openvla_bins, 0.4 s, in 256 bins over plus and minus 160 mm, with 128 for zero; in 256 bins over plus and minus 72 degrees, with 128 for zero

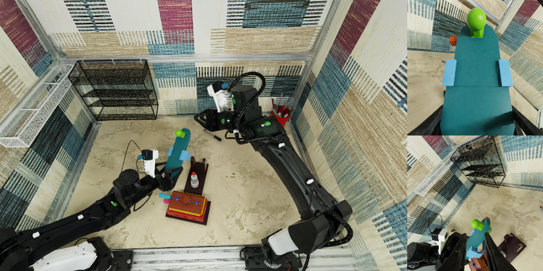R -11 -59 677, -77 -13 62, 64 -13 76, 26. L -114 117 756, 68 -44 59, 70 14 -70, 78. Camera 881, -2 -63 -77

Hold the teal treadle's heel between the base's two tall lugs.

134 146 110 113 133 126 71 148 140 98 138 141 127 99
